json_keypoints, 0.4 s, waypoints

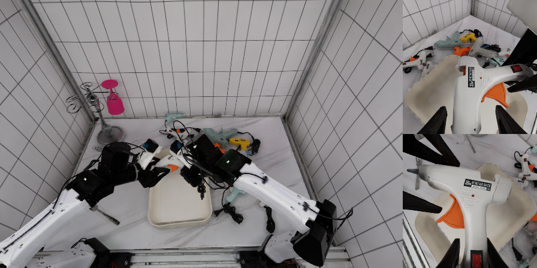R 243 -8 248, 37 53 -76, 81 -58 -1, 29. L 257 78 259, 52 -67 -53, -76 -64 7, 60. Camera -134 -61 891, 65 0 -76, -1 -100 -1
{"right": {"points": [198.2, -71.6, 339.2, 223.3, 6.6, 248.3, 263.1, -21.8, 248.0]}, "left": {"points": [194.7, 158.4, 322.4, 225.9, 52.1, 261.2, 287.2, 103.5, 255.8]}}

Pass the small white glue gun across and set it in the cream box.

{"right": {"points": [198.6, -71.0, 340.4, 235.0, -1.3, 249.2, 251.3, -12.9, 249.1]}, "left": {"points": [195.4, 157.4, 318.4, 228.2, 51.5, 257.2, 288.9, 104.0, 251.8]}}
